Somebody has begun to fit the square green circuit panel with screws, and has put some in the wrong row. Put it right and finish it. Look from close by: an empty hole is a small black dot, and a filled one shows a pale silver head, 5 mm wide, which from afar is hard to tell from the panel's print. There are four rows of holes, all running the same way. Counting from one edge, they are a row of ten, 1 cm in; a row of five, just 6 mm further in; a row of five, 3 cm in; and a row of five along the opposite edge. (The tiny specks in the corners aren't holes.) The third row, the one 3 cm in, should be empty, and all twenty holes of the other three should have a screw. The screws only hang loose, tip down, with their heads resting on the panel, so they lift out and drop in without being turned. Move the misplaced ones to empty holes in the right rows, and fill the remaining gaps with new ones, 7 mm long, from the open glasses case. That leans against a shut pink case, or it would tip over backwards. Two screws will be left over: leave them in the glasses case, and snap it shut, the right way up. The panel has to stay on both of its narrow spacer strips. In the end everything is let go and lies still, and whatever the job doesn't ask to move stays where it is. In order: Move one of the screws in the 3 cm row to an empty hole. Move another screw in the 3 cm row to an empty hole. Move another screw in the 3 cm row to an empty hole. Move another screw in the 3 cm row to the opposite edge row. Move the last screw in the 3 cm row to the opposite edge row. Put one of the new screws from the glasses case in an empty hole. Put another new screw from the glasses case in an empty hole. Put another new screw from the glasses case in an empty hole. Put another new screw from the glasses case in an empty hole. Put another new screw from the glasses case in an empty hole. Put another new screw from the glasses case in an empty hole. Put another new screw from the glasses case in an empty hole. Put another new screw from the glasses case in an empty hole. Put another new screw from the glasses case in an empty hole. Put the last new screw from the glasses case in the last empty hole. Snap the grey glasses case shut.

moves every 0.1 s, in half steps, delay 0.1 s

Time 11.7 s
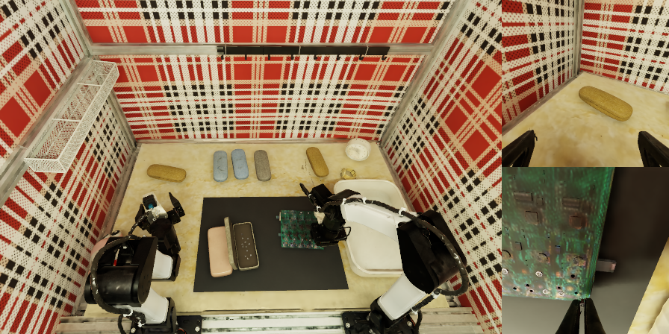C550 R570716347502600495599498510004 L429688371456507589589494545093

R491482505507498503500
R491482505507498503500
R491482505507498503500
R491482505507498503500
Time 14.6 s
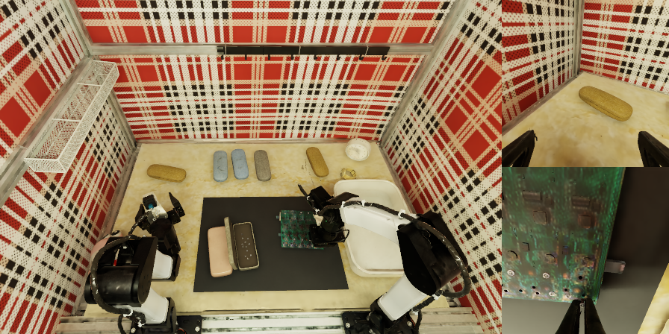C550 R568717347501600498600499504004 L429688371456507589589494545093

R499506502500548500500
R499502502502526501500
R499500502502514501500
R499500502502508501500
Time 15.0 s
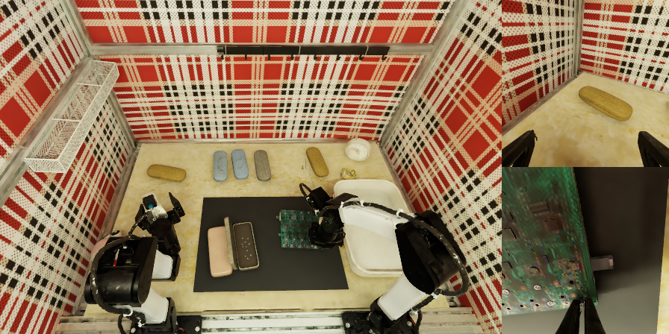C550 R568718347501600497598499480004 L429688371456507589589494545093

hold
hold
hold
hold
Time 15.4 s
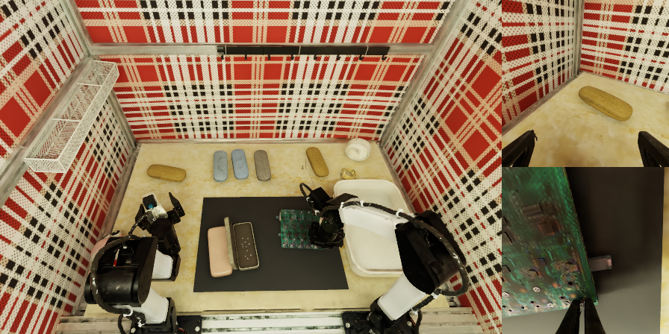C550 R568718348500600498597499477004 L429688371456507589589494545093

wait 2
R498498504
R497498505
R497498505
R497498505
R497498505
R497498505
R497498505
R497498505
R497498505
R497498505
R497498505
hold
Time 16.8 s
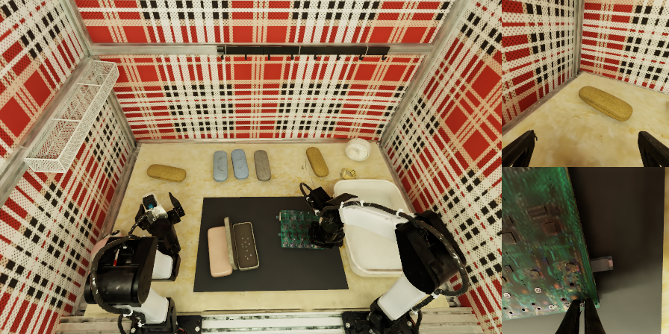C550 R568718348500600498597499477004 L429688371456507589589494545093

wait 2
R500502500
hold
R500502500502498501514
R500502500502498501506
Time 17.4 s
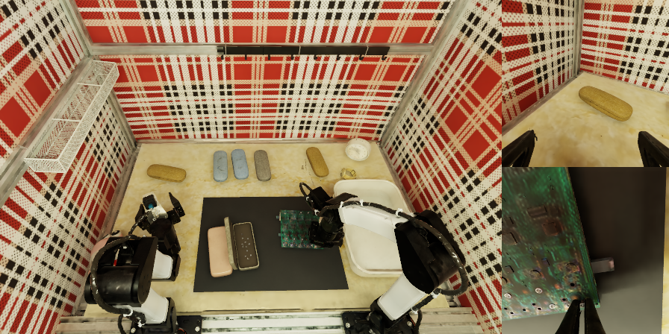C550 R567718348500600498597500478008 L429688371456507589589494545093

hold
R504502495
R505502494
R505502494
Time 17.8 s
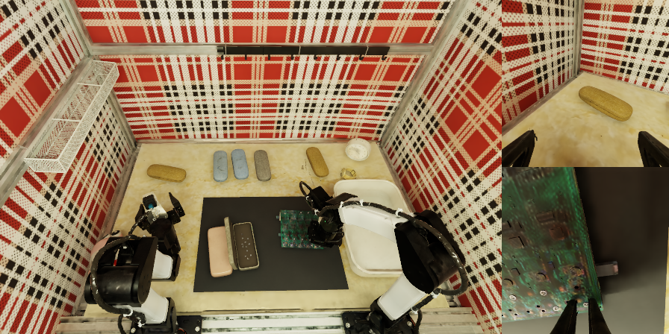C550 R567718349499600499598500478009 L429688371456507589589494545093

R503502493
R500482500505502503500
R497460507514502509500
R494452513517502511500
R494452513517502511500
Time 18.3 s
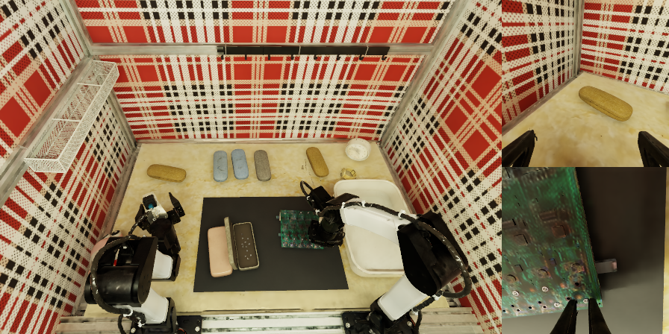C550 R567716349498600502598503478009 L429688371456507589589494545093

R489474508505488503500
R488490507495474496500
R480496513492464494500
R474500516490458493500
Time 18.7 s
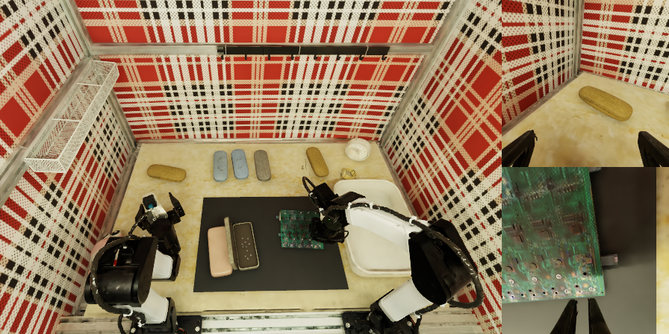C550 R566712351496600506599505484009 L429688371456507589589494545093

R472506511488458492500
R475508506488462492500
R479510501490466493500
R485506499494476495500
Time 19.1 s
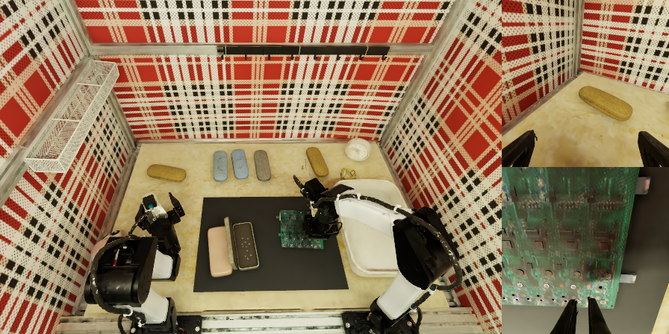C550 R563713354499600501600501503009 L429688371456507589589494545093

R487506498496486498500
R489508499498492499500
R489512499
R489514499
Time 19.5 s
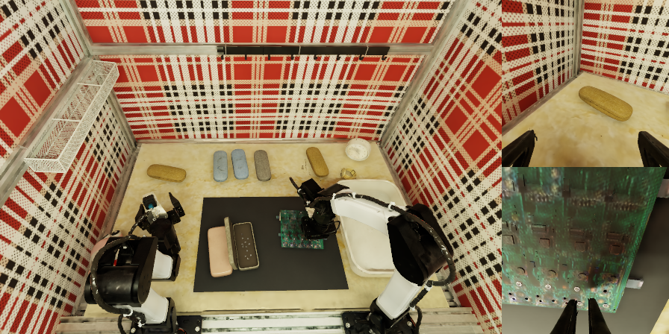C550 R562714353500600499600500510009 L429688371456507589589494545093

R491512500
R494510499
R495508497
R495508497
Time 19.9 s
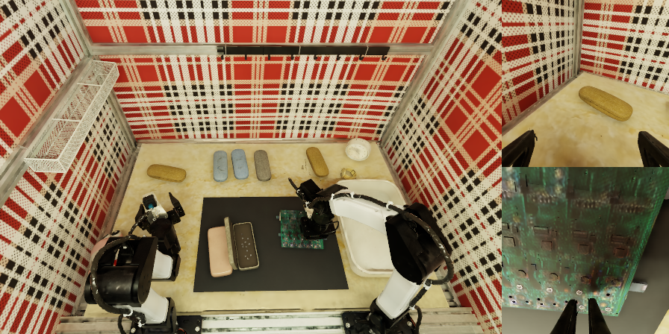C550 R561715353500600499599500510009 L429688371456507589589494545093

R495508496
R495508496
R497506496
R499504497
hold
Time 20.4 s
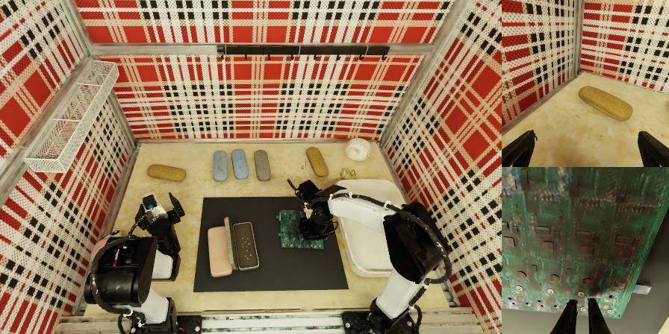C550 R561716353500600498599500511009 L429688371456507589589494545093

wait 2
R498506499
R496512500
R495514502502500501500
R496514500
R501510498500502500500
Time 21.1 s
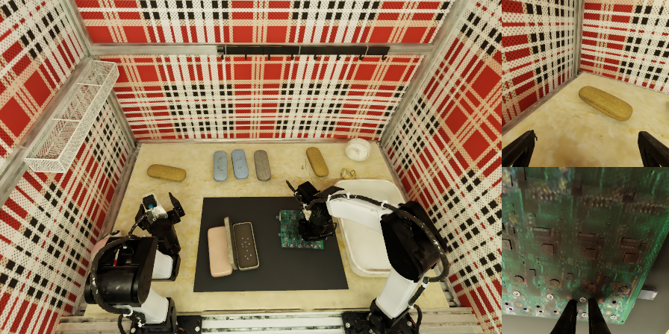C550 R560718353501600498599500512009 L429688371456507589589494545093

R500504500
hold
hold
hold
R499502502500502500495
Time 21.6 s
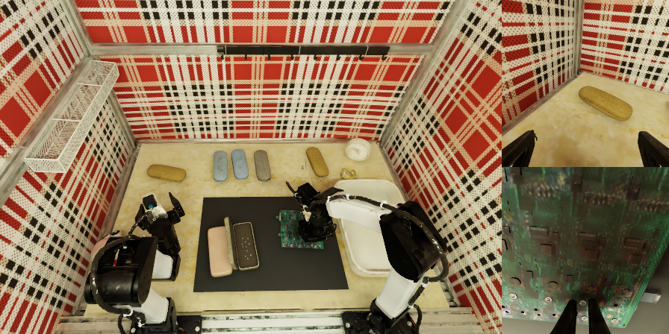C550 R560718352501600498599500512009 L429688371456507589589494545093

R499500502500502500495
hold
hold
hold
hold
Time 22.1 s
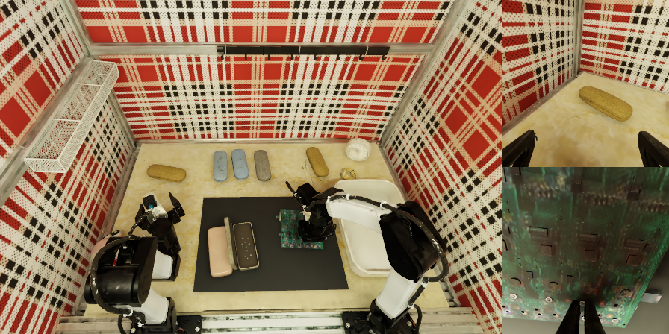C550 R560719352501600498599500512003 L429688371456507589589494545093

R501500503500500500507
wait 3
R501480503505500503500
R499460502508500506500
R499452502512500508500
R498444504514500509500
R490452497512500508500
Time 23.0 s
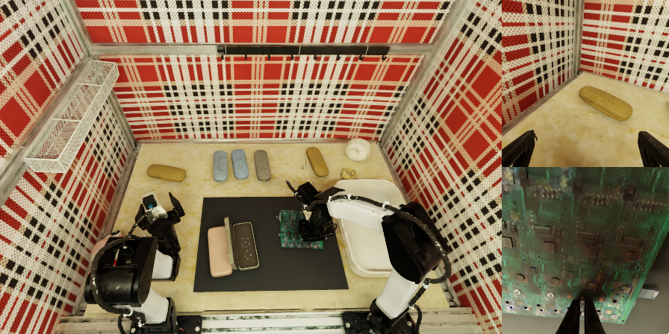C550 R560716353499600500599501511003 L429688371456507589589494545093

R484466488506500505500
R493478481500500500500
R507480481496500498500
R511480487
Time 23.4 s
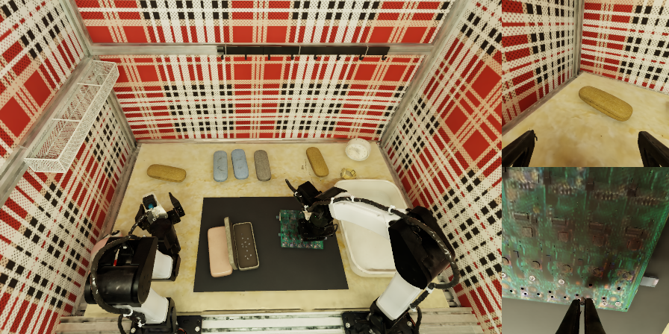C550 R559714351499600501599501512003 L429688371456507589589494545093

R514482489498500499500
R516484490
R518484491500500500500
R521486488
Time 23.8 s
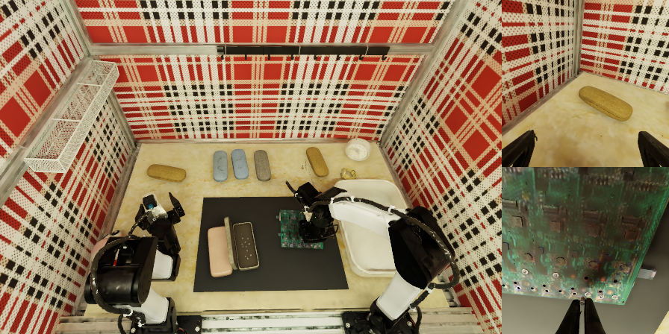C550 R560714350500600498599500511003 L429688371456507589589494545093

R519486489
R519490489
R516492494
R513492495
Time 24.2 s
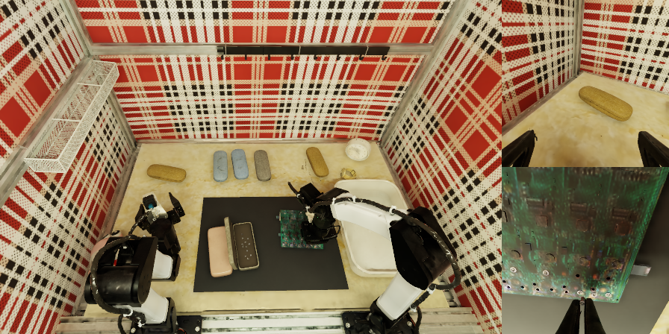C550 R562715349501600497599499510004 L429688371456507589589494545093

R507488499
R504484502505498503500
R504484502505498503500
R504484502505498503500
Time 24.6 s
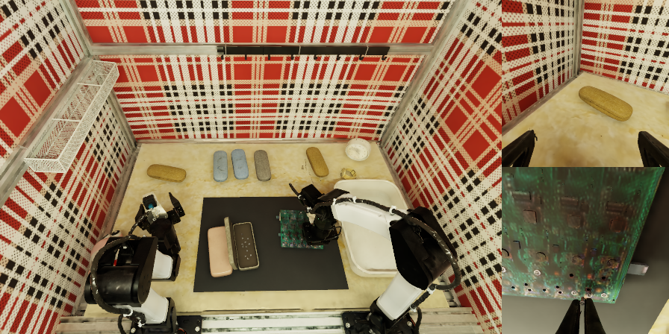C550 R563715348502600496599499510004 L429688371456507589589494545093

R504484502505498503500
R504486502
R503490499
R504498497
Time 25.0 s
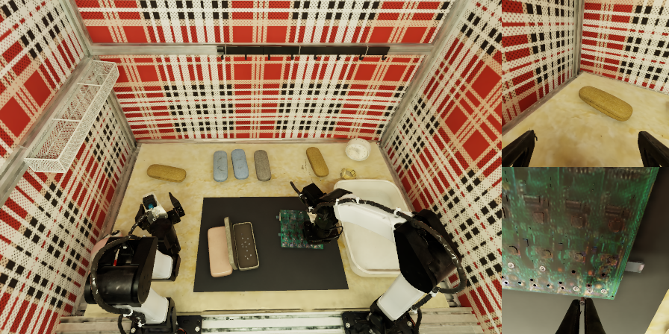C550 R563713349500600499599500511004 L429688371456507589589494545093

R504502497
R504502497
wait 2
R503506499
R504512500
R506516501
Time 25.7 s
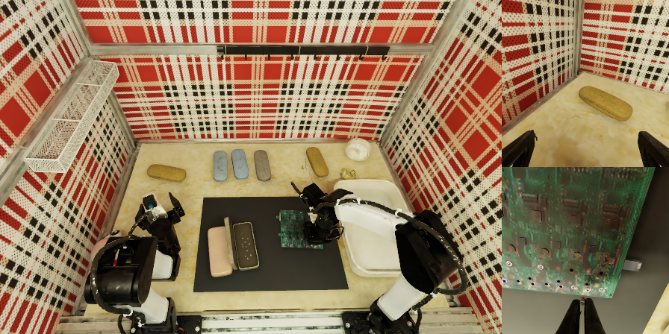C550 R564714348501600499599500511004 L429688371456507589589494545093

R503516504
R499514506
R497512507
R495510506
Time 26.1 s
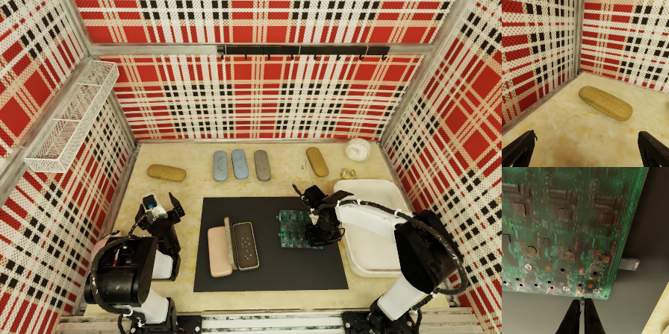C550 R565715347501600498599499511004 L429688371456507589589494545093

R495508506
R495506506
R496506505
R496506505
R496506505
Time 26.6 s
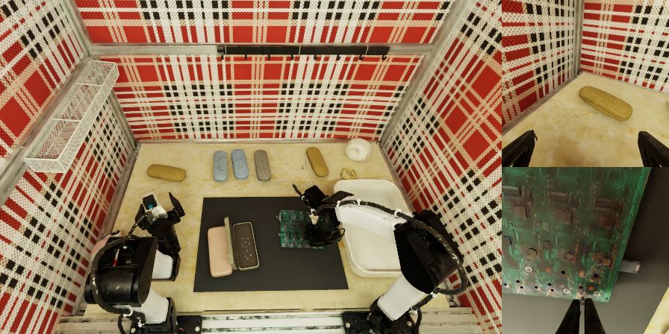C550 R565715348501600498599499511004 L429688371456507589589494545093

R496506503
R499506502
hold
hold
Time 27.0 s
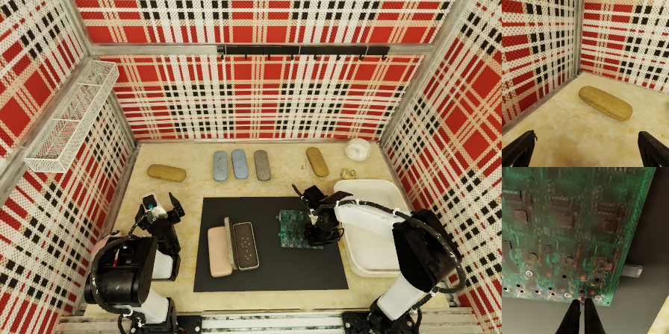C550 R564716348501600498599499511004 L429688371456507589589494545093

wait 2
R500504500500484500500
R499508502500470500500
R499508502500472500500
R500508500500482500500
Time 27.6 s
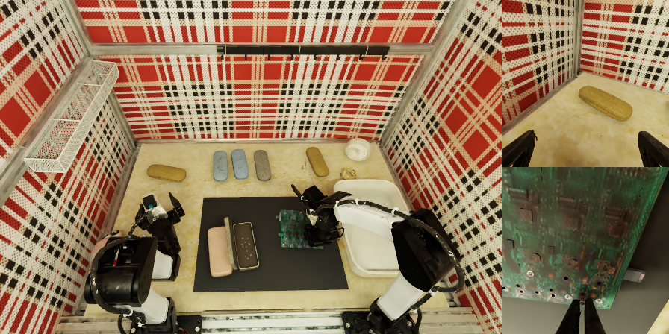C550 R564717349501600498598499518004 L429688371456507589589494545093

R500504500500490500500
hold
R502502496
R502502496
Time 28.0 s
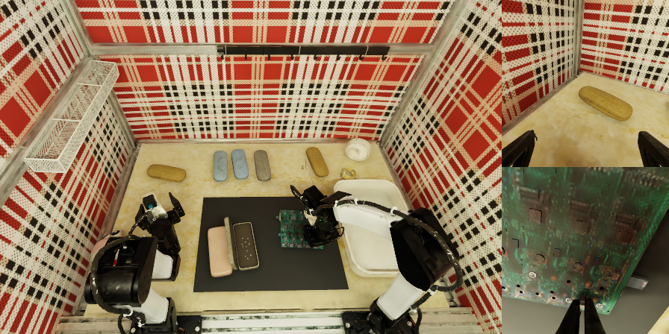C550 R564717349501600499597500524004 L429688371456507589589494545093

R502502496
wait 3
R502502496498512499500
R502502496498526499500
R502502496498524499500
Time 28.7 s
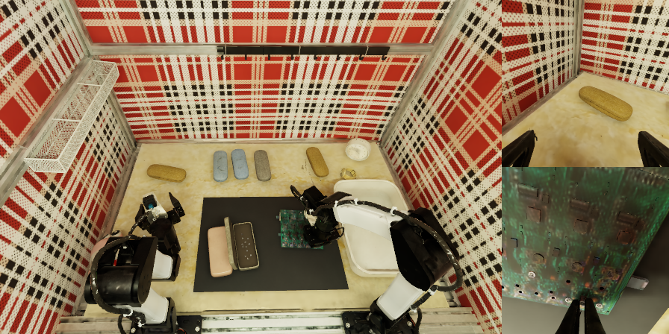C550 R564717349501600499597500523004 L429688371456507589589494545093

R501504498498518499500
R501504498498512499500
R501502498498508499500
hold
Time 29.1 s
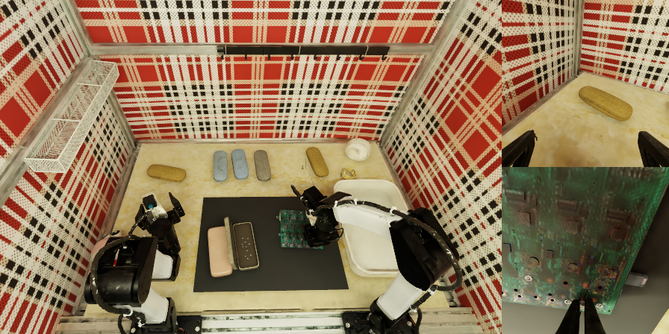C550 R564718349501600498599499516004 L429688371456507589589494545093

hold
hold
hold
hold
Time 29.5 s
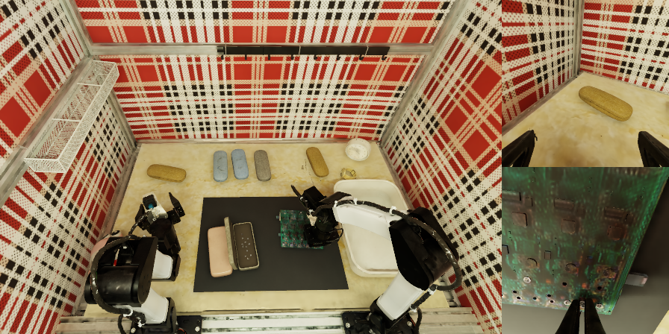C550 R564718349501600498599499514004 L429688371456507589589494545093

R500500500499500502514
R500500500499500502506
hold
hold
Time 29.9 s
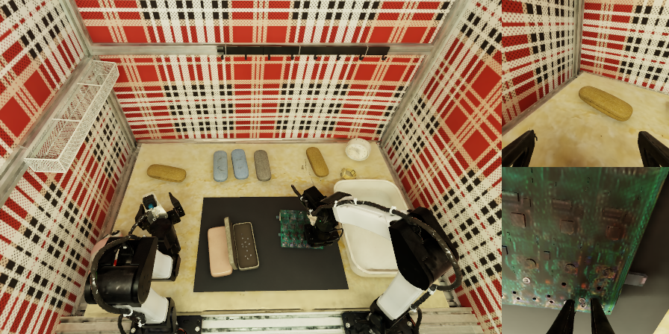C550 R564718349501600498599499513011 L429688371456507589589494545093

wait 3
R493480505506498505500
R490460511515498510500
R489452513517498511500
R489448514519498511500
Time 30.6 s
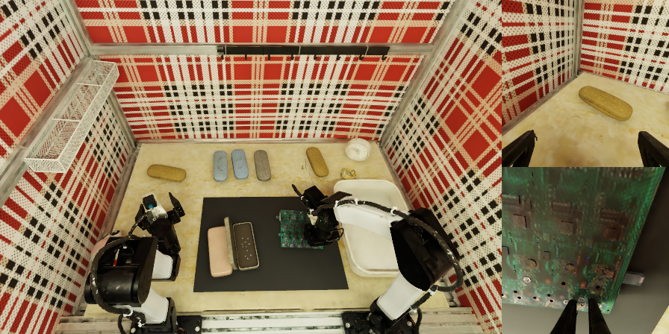C550 R564715350499600501599501513009 L429688371456507589589494545093

R472466516509500504500
R459482516498502499500
R458488518495504497500
R456498512495504497500
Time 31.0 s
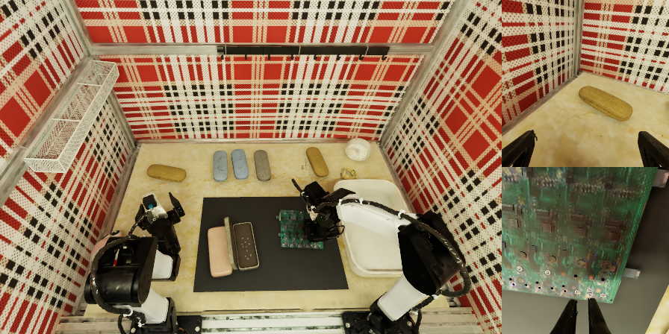C550 R560712353498600503599502512009 L429688371456507589589494545093

R465500503495504497500
R469502500495502496500
R470500503496502498500
R476498504496502498500
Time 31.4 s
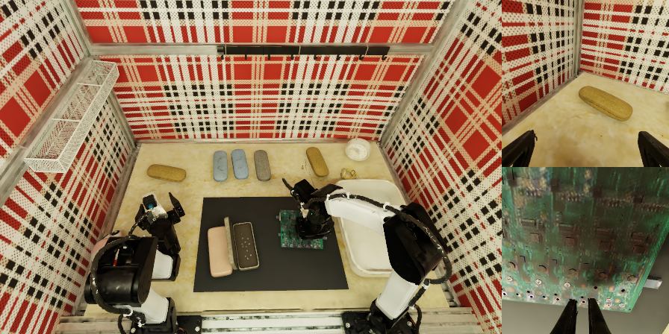C550 R557714353500600499599500511009 L429688371456507589589494545093

R481500502
R484504501
R484508497
R483508498
